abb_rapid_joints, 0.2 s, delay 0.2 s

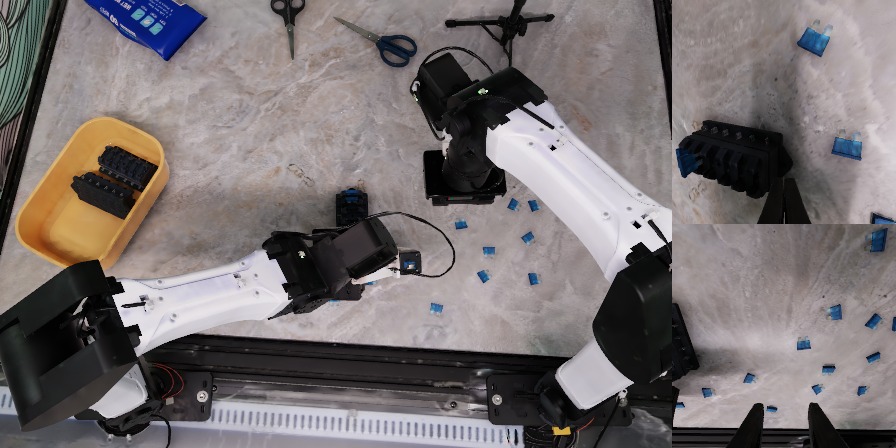R joints 29 101 83 -74 1 28, 275 -151 112, -2 -4 -100, 2 -100 4, 30. L joints -62 98 54 -23 -14 31, 211 -2 35, 40 -22 -89, -91 -5 -40, 0. Camera -2 -5 845, 31 3 -95, 1 -100 -3
T_ROB_R: MoveAbsJ [29.3,101.4,82.7,-73.6,1.0,28.3], vmax, fine, tool0;
T_ROB_R: g_MoveTo 29.7;
T_ROB_L: MoveAbsJ [-61.5,97.9,54.0,-23.0,-14.0,30.8], vmax, fine, tool0;
T_ROB_L: g_MoveTo 0.0;

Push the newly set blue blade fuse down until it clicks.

T_ROB_R: MoveAbsJ [36.2,109.5,91.3,-74.2,0.8,35.1], vmax, fine, tool0;
T_ROB_R: g_MoveTo 28.9;
T_ROB_L: MoveAbsJ [-61.3,98.7,53.9,-20.8,-15.4,30.5], vmax, fine, tool0;
